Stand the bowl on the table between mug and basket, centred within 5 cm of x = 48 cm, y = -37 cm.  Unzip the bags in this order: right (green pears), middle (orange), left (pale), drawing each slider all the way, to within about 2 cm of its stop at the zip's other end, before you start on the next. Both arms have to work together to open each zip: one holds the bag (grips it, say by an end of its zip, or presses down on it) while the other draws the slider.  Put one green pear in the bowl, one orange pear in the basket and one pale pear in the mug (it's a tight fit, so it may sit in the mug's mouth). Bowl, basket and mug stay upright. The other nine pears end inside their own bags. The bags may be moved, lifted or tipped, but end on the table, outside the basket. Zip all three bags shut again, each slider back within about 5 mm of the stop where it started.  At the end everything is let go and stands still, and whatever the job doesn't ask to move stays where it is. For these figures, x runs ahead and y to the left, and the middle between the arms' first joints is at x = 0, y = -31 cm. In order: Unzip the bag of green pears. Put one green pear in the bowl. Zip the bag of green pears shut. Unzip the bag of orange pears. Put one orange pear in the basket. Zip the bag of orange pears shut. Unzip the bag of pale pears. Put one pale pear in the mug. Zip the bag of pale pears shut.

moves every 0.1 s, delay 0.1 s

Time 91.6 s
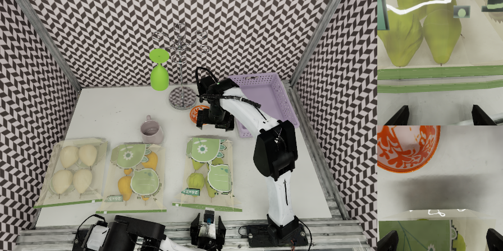C557 R522689371498600507599503489095 L513711291516545588599497483066

R503550510502498497500 L496484494525512494495
R502544506502498498500 L504484497517508494500
R501534506503499499500 L504487499510504496500
R500521509503499499500 L504490499505502497500
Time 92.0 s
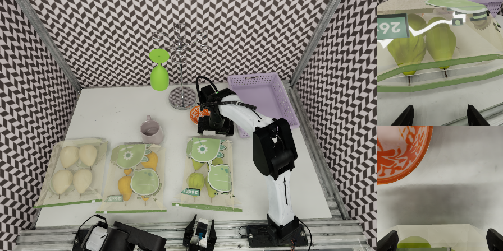C557 R523701370500600506599501490095 L510709289527525593596500472059

R500512510504499499500 L502493499503501499500
R499507510503499499500 L501495498
R501507508 L500495498
R502507506 L500496499
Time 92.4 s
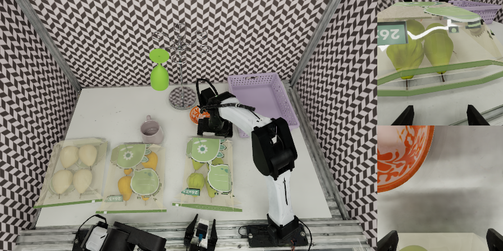C557 R523703371499600508599502490095 L510708289528522593596498471059

R502507506 L500497499
R502507505 L500498499
R502507504 L500498499
R501506503 L501498499
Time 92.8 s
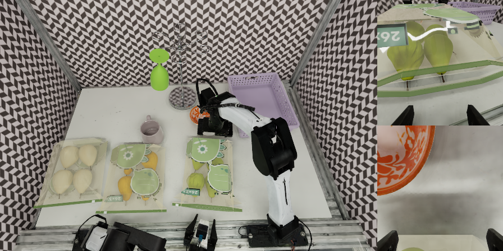C557 R523704372500600509600501490095 L510707289529521593596500471059

R501503502 L501498500
R500499502 L501498500
R500497502 L502498500
R500497502
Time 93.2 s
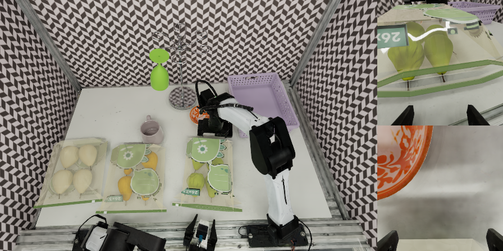C557 R523706372501600508600500491095 L510707289529521593596500471059

hold
hold
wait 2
R498491501
R497482503
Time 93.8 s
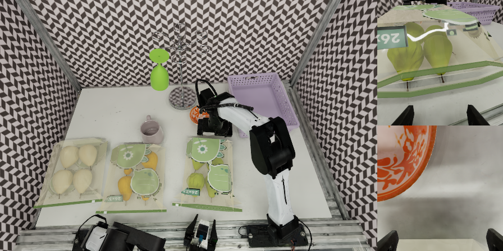C557 R523705372501600509600500491095 L510707289529521593596500471059

R498461501
R501447495
R502449485497501498500
R503456477495501498500
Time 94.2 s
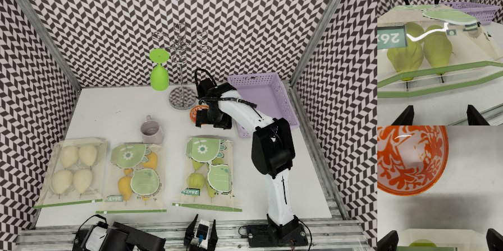C557 R521692376498599514600503491095 L510707289529521593596500471059

R501477455492501497500
R496487439492501498500
R491493426492501500500
R488493423494502501500
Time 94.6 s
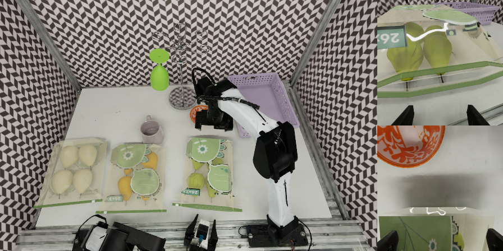C557 R521687365502600507600499492095 L511707289529521593596499471059

R486494427495503503500
R485496430496504504500
R488504447497504504500
R491511463498505504500
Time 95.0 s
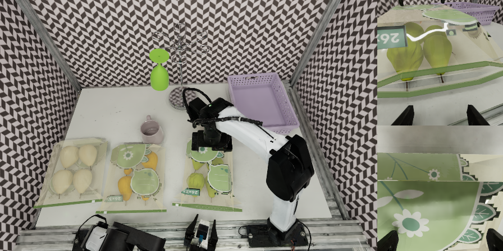C557 R517687342503600501600497495095 L511707289529521593596499471058

R495520482499505504500
R497527491499504503500
R497529494500503503500
R497530495500502503500
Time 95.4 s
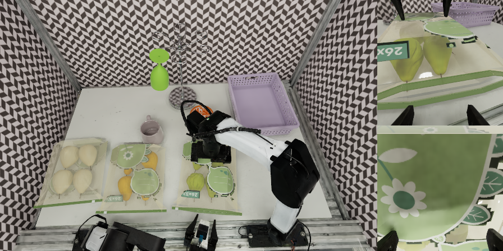C557 R517694336503600499600497492095 L511707289529521593596499471058

R500528492497502500500
R503526488494501498500
R504523487494501497500
R504523487494501497500
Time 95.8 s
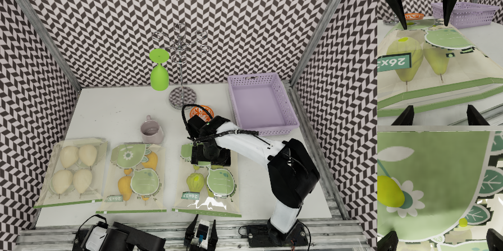C557 R517698336502600500600498491095 L511707289529521593596499471058

R500514491496501500500
R496506496499501502500
R496493497
R497480498
R500477513501501502500
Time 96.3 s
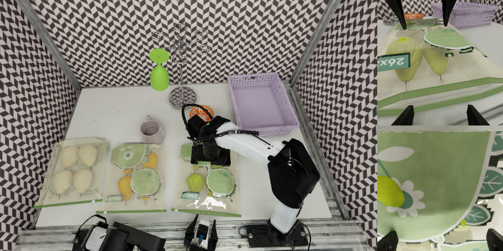C557 R516697336501600500600499491095 L511707289529521593596499471058

R505479526501501501500
R514489547501501499500
R522497565501501497500
R524500573502499496500 L505502502
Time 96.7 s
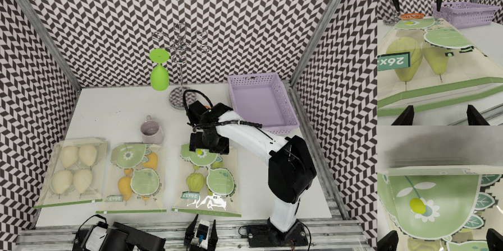C557 R515690349497600505599504489095 L511707289529521593596499471058

R523499572503498496500 L510503503501499499500
R517505551502496496500 L514505504501498499500
R513513532501496497500 L516507507502497500500
R509531507498497497500 L509511507503497502500
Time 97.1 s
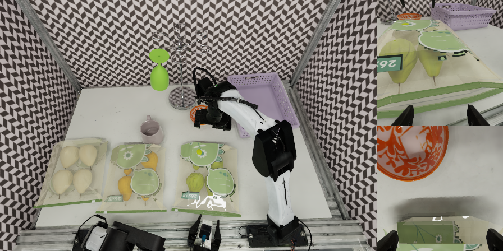C557 R521691373499599511599503488095 L515705289529521593596495471058

R504543498499498498500 L501514506504498505500
R501542491 L496513504504499505500
R499533491 L495511504504499505500
R497514498 L495510504503499504500
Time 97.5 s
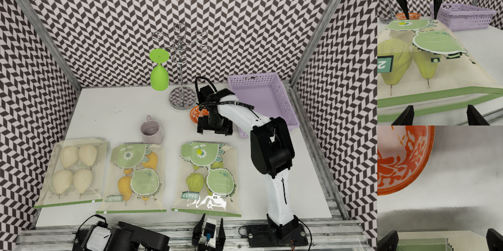C557 R524703371502600507599499489095 L517706289528521594596495473058

R495503501503499502500 L496510504503499504500
R496497501503499501500 L496509503503500503500
R497497498 L497505503
R498497496 L498502502
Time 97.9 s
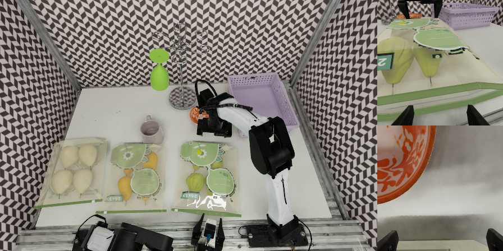C557 R523706372501600509599500490095 L516708290527520594596498473058

R498498496 L498501501
R499497496
R500496497
R500495499
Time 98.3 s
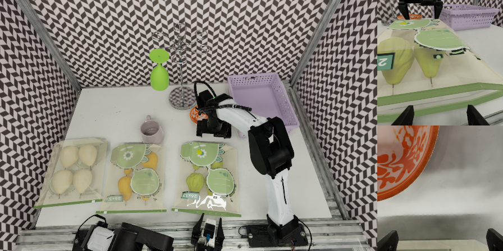C557 R522707371501600509600499491095 L516708290527519594596498473058

R500494500
R500495501
R500497501
hold
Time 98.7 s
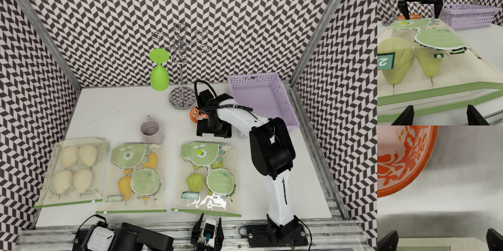C557 R522705371501600510600500491095 L516708290527519594596499473058

hold
hold
R498501495 L501500506499499500495
R496501489 L501500513499498500495
R494501484 L502500522499496500500
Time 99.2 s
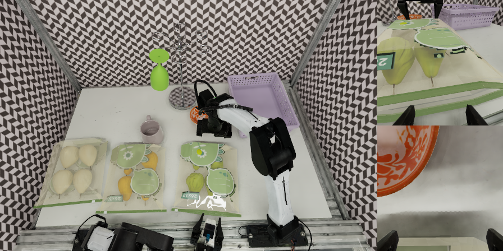C557 R522705371501600510600500491095 L515709291527519595596500473055

R492499483 L505498526498494499500
R494498490 L509497528497494497500
R498499497 L510497527496494497500
R500502495498501500500 L510499526495494497500
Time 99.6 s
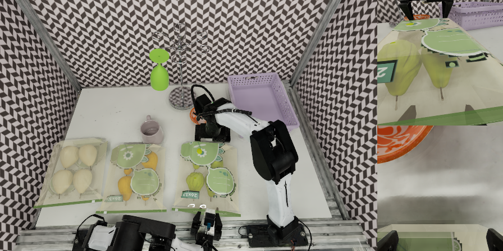C557 R520705366501600509600499493095 L514710300519519596598503480054

R502505489495501500500 L509500524494495498500
R502505489495501500500 L511502521494496498500
R502504489495500500500 L512502519493496497500
R501502491496500500500 L512503518494496497500
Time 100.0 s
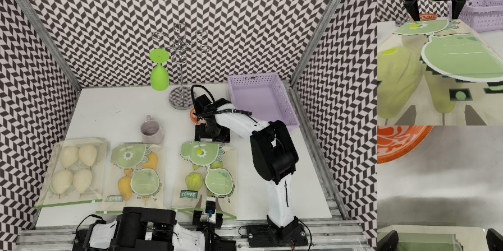C557 R520705365501600509600499492095 L514710309512521597599503487054

R500502491496500500500 L511505517494497497500
R500502492496500500500 L509506510495498499500
R500502492496500500500 L508507504495500499500
R500502492496500500500 L508507500496501499500
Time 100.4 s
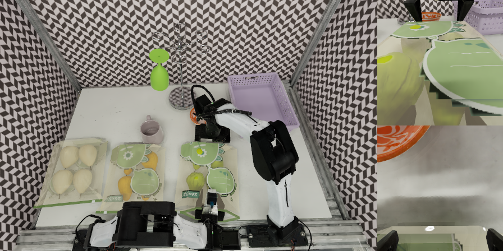C557 R520705365501600509600499492095 L516710314508523597600501491054

R500502493496500500500 L505507501496501499500
R501502493497500500500 L505506501496501500500
R501502494 L504506501497501500500
R501502494 L503506501
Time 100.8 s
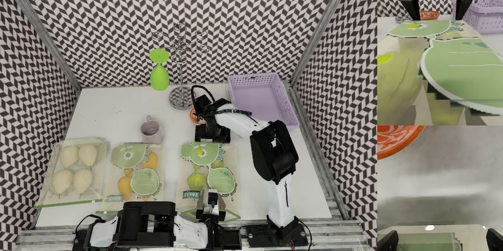C557 R521705365501600508600499491095 L517710314509524597600500491054

R500502495 L503504501
R500502495 L502503501
R500502495 L501501501
R500502495
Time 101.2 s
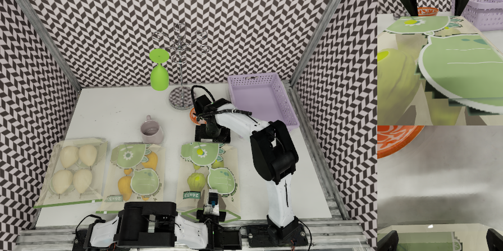C557 R521705365502600508600499491095 L517711313510525596600500490054

R500502495
R500502495
R500502496 L501499502500499500495
R500502496 L500499502500499500495
R500502496 L500499502500499500491
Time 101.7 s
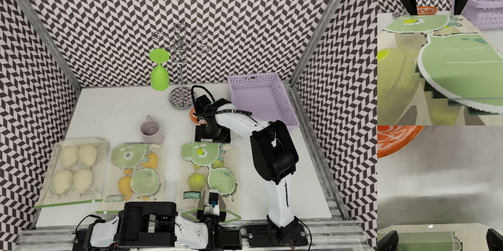C557 R521705365502600508600499492095 L518711313510526596599499490051

R500502496 L499500502500499500491
R500502496 L499500502500499500491
R500502496 L498500502500499500491
R500502496 L498499502500499500491
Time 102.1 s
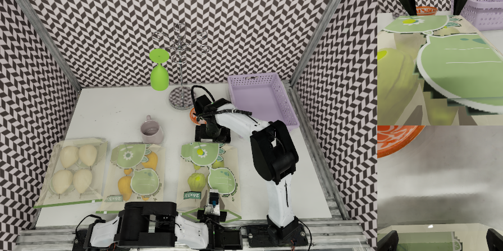C557 R521705365502600508600499492095 L518711313510526596599499490038

R500502496 L498499502500499500491
R500502496 L498500502500499500491
R500502496 L498499502500499500491
R500502495 L498500502500499500491
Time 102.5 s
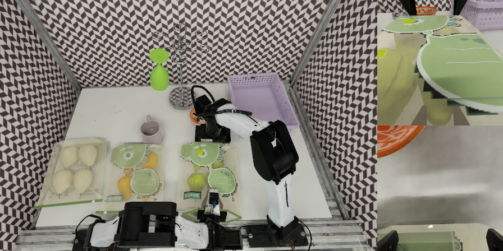C557 R521705365502600508600499492095 L518711313510526596599499490028

R500502496 L498499502500499500491
R500502496 L498499502500499500491
R500502496 L498499502500499500495
R500502496 L498499502500499500495
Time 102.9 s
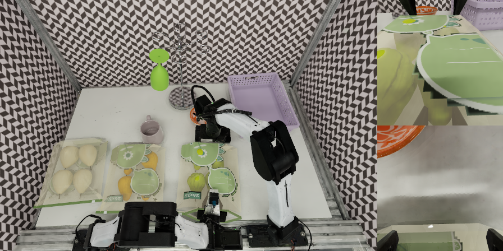C557 R521705365502600508600499492095 L518711313510526596599499490025

R500502496 L498499502500499500495
R500502496 L498499502500499500506
R500502496 L498499502
R500502496 L498499502
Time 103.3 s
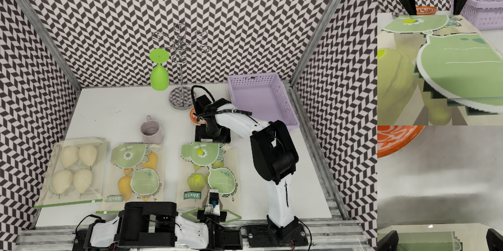C557 R521705365502600508600499492095 L518711313510526596599499490025

R500502496 L498499502
R500502496 L498499502
R500502496 L498499502
R500502496 L498499502
R501497505499501500500 L498499502
R501493514501501500500 L498499502
R501484517502501501500 L498499502
R502478522504501500500 L498499502
R502472516504501500500
R501466511505501499500 L500499497
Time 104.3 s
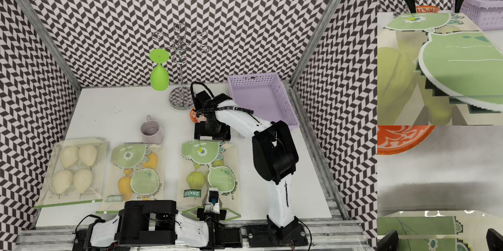C557 R519699364500600505600501493095 L517712315508527596600500491025

R498477491503501499500 L500499496
R495485475503502500500 L501498496
R489492458503502501500 L501498497
R483496452503502502500 L501498498
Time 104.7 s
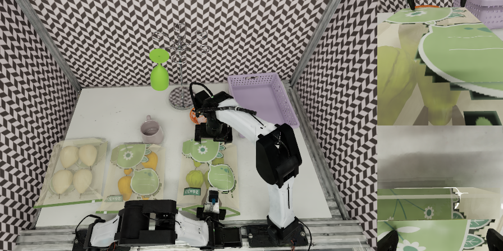C557 R520695354502600498600498493095 L517712315508527596600501491025

R482499460504503503500 L501498498
R482503470505504504500 L501498498
R486511492507505504500 L501498498
R488519509509505504500 L501498499
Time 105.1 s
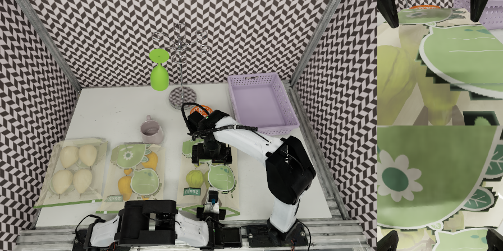C557 R518696333504599490600496496095 L517712315508527596600500491025

R493522518508505502500 L500498494500502500500
R497525517506504499500 L499498489499504500500
R497524518506503499500 L498497483498505501500
R497523518506502498500 L497496479497506500500
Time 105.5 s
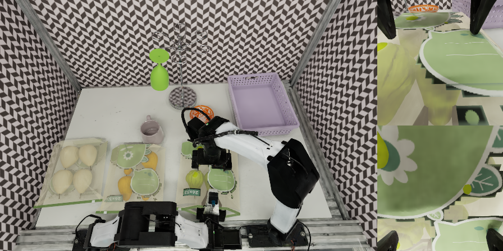C557 R517698330502599490600497493095 L517712313510527596600500490025

R497522519506502498500 L496496475496507501500
R498522520506502497500 L495496471495508501500
R499522522507502496500 L496496466495508501500
R500522525509502496500 L496496463494508501500
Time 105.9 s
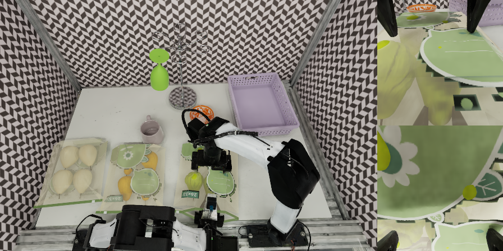C557 R517698328500599487600499493095 L516711308513527595599500486025

R500521527509502496500 L494498466494507502500
R500521527510502496500 L492497475495505501500
R500521527510502496500 L493496488495502500500
R500521527510502496500 L495496495495500499506
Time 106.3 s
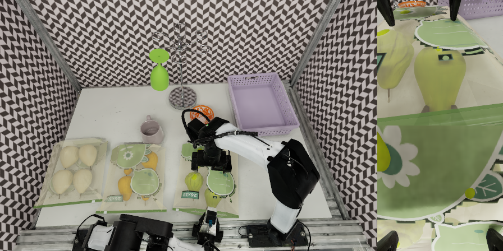C557 R517698328500599486600499493095 L516712297521529593597501478023

R500521527509502496500 L496496499496500500500
R501521526509502495500 L497496500497499500500
R501521526509502496500 L497496500497500500500
R500521527510502496500 L498496500497500500500
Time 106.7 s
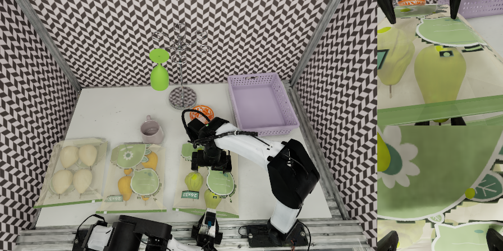C557 R517698328500599486600499493095 L515711296521530593597500478023

R500521527510502496500 L499496500
R500521527510502496500 L498498501
R500521527509502496500 L498499501
R501521526509502496500 L498499502501500501506
